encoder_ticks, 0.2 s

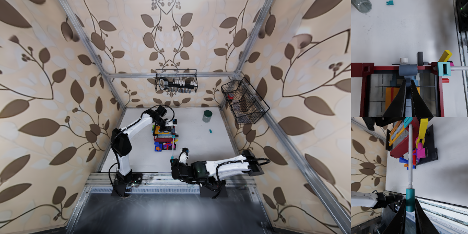R joints 95 59 40 -31 38 96, 80 -29 169, 57 56 -60, -3 -71 -70, 16. L joints -35 111 101 -63 26 53, 324 0 171, -2 -52 -86, -100 3 0, 9. Camera -140 -64 896, 64 2 -77, 1 -100 -2
3128,2721,2503,1698,2480,3145,16,1650,3312,3202,1334,2341,2653,9

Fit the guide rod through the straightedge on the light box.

3103,2717,2496,1714,2465,3120,0,1650,3312,3202,1334,2341,2653,0
